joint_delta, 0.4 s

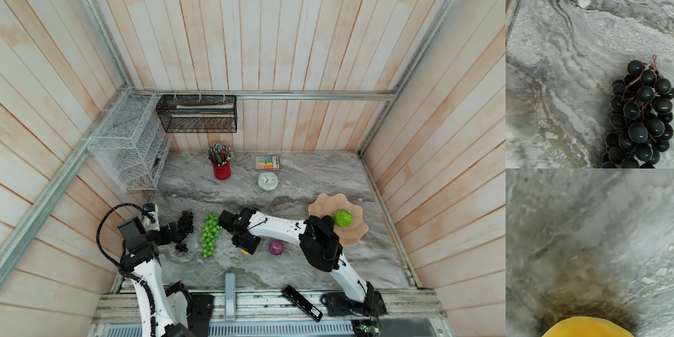R joints 61 132 105 -63 0 93, 204 85 22, -1 0 -100, -51 -86 1, 50. L joints 34 47 34 -34 17 17, 238 404 151, 70 11 -71, 17 -99 1, 91. Camera -91 66 910, 63 -1 -78, -2 -100 0

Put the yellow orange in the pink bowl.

R499493512481500496457 L500500500500500500501
